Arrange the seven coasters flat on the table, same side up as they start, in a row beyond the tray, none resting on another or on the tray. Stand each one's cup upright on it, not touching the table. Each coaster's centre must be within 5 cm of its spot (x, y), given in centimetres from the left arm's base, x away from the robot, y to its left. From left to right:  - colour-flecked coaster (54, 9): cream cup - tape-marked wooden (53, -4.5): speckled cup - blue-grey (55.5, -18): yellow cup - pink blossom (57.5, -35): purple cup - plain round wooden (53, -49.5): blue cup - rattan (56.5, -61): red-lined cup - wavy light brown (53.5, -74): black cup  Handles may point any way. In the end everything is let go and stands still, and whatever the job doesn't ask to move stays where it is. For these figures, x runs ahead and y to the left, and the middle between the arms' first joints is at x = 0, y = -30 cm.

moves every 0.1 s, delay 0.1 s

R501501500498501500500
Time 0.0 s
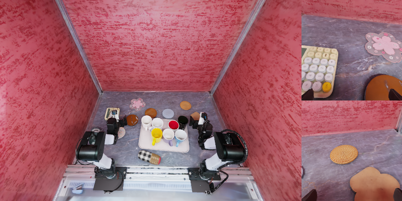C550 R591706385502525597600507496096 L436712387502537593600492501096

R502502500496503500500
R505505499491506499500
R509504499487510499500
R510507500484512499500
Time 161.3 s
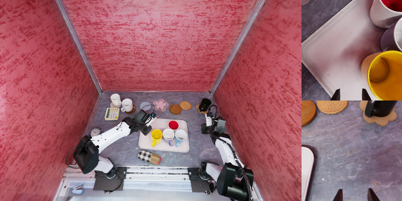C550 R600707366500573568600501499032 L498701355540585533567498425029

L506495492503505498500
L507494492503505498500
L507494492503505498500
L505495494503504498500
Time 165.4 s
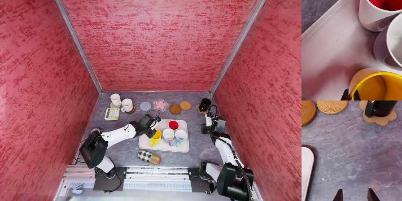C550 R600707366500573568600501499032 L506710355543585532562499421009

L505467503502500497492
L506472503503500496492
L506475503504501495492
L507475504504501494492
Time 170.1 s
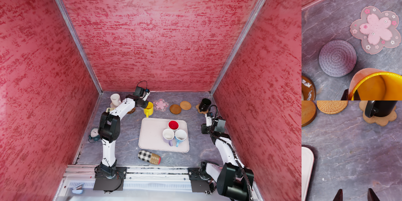C550 R600707366500573568600501498032 L488701413531582549585499448009

L478505533496491502492
L477505533496490502492
L477506532495490502492
L478512526495490501492
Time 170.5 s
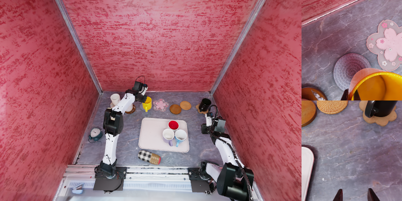C550 R600707366500573568600501498032 L484700427527581552589499454009

L478518520494491502492
L482525507494493502492
L487528500494495502492
L491526494495496502492
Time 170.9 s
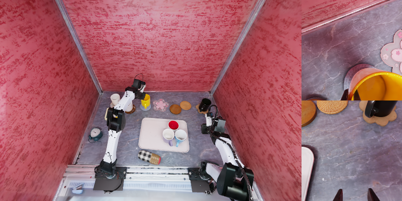C550 R600707366500573568600501498032 L480704435524582552591499459009

L493524496497497501492
L493518498498497501492
L494510499500497500492
L494504500500497500492
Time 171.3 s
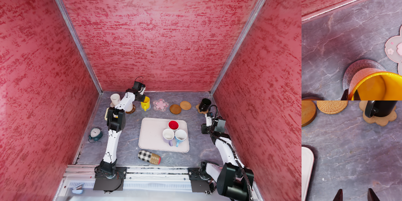C550 R600707366500573568600501498032 L480710434523583550591499460009

L493505498499497501492
L493504496498497501522
L493503496498497501522
L493503496498497501517
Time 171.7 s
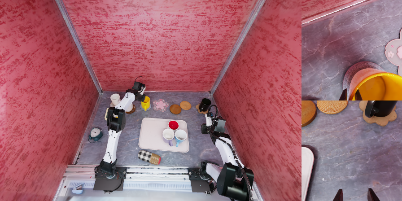C550 R600707366500573568600501498032 L480710435524582552592498460021

L493504493497498502500
L492498493496498502500
L492491492496499502500
L490478485496499502500
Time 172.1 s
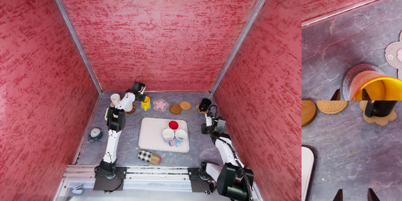C550 R600707366500573568600501498032 L480709436524581553592498461029

L487468478496499503500
L485470473496499503500
L485472472496499503500
L486485477496499503500
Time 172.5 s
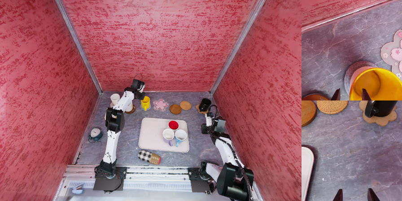C550 R600707366500573568600501498032 L479700433524581554592498461029

L488501482494499503500
L490512485492499504500
L491515486492499504500
L491513487493499504500
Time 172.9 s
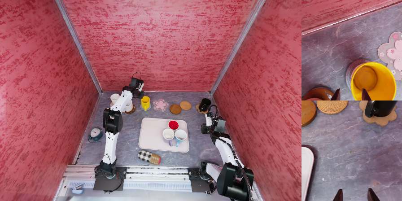C550 R600707366500573568600501498032 L478695431525580555592498461029

L492512488493499503500
L493510489494500503500
L494505493496500502500
L496502496
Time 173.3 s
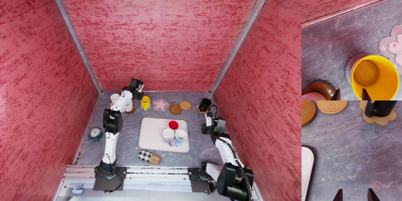C550 R600707366500573568600501498032 L477698429523583551592498462029

L498500498
hold
L501498501
L501498501
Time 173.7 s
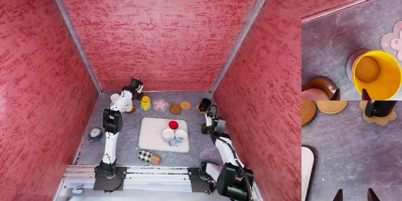C550 R600707366500573568600501498032 L476699428522584550593498462029

L501498501
L501498501
L501498501
L501498501
L501498501
L501498501
L501498501
L501498501
L501498501
L501498501
L501498501
L501498501
R493499501498498500500 L497497494
R485497502497496500500 L492497487502499500500
R474494504494492500500 L485496475502498499514
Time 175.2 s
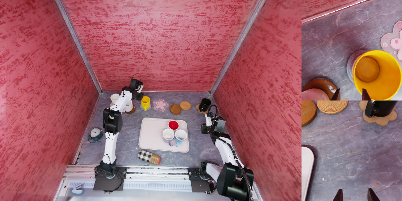C550 R599707365500574568600501499032 L475699427522584550592498462029

R466491505492490500500 L479494470504497499513
R464491505491489500500 L477493471505496498507
R464495502490490499500 L476494473506496498511
R464498500489490498500 L478497474506496498511
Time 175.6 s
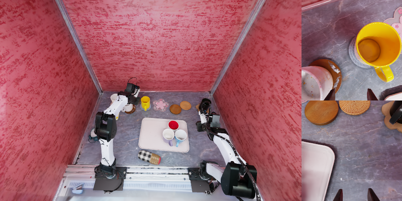C550 R587703368491577563599501513032 L469697414521583551593498464045

R463499500488490498500 L478500472505496498506
R476499499491494498500 L484501482504497498500
R476500500491494497500 L484502482504497498511
R473501499490493497500 L483504479504497498511
